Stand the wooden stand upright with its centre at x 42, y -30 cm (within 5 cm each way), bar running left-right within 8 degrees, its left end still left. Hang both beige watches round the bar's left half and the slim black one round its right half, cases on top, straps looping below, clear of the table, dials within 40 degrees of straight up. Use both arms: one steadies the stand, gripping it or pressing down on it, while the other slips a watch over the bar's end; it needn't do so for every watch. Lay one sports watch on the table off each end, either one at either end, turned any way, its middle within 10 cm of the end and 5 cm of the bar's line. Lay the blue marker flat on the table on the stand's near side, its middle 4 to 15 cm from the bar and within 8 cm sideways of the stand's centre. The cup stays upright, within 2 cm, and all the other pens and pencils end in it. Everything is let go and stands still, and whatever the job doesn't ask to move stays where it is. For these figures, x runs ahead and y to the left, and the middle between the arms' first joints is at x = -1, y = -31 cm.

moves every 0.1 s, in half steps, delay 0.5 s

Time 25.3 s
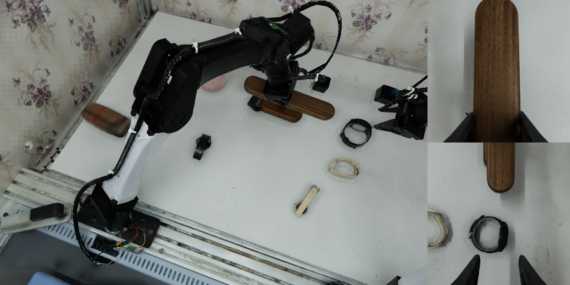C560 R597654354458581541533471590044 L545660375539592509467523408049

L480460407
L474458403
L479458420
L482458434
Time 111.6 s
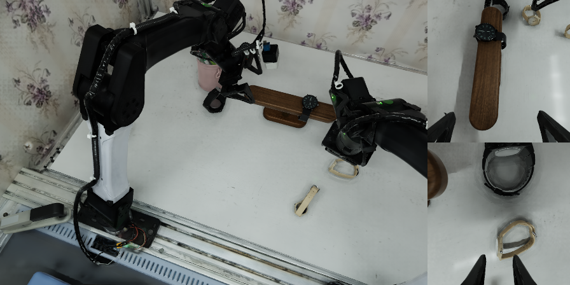C560 R576665333521595524580498440031 L522646372566574486474504403093

R509482496517512511500 L473498450452482503495
R504482500514510510500 L469496441443480502493
R500480506514508508500 L468494437441478501495
R496478512515504507500 L470492437438478500492
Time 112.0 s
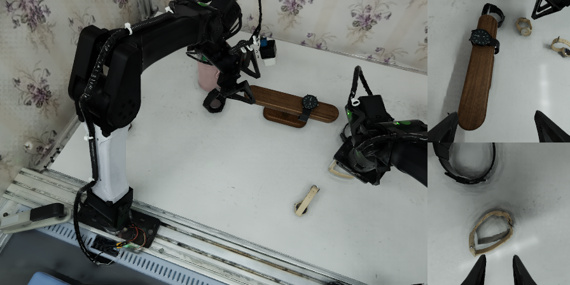C560 R582668324520595523573501431031 L521644368568570479480491403084

R496478512515504505500 L472490438438478500494
R496476512513504506500 L473488440435478499492
R495474515513504506500 L473488440435478499495
R497478514513502506500 L475488439435478499494
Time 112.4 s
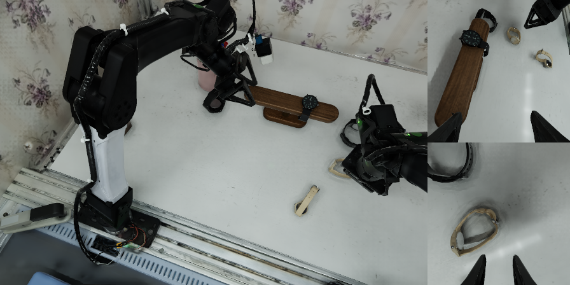C560 R583669322519595523570503429031 L519643362571564471486473405076

R498484511510502503500 L476486441437478498500
R499492509 L480486446439478497495
R500498504 L480486454444478498500
L485490467455482500500
